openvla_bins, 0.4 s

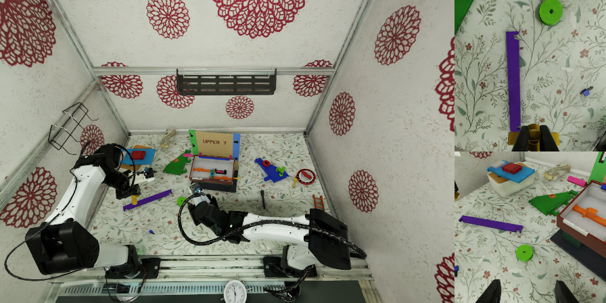R -126 191 744, -58 -24 78, 78 -43 45, 45. L -368 165 783, 22 52 83, 39 73 -56, 10. Camera 879, 0 -64 -77

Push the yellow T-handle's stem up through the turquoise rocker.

128 127 128 129 128 128 125 168 119 119 139 144 97 0
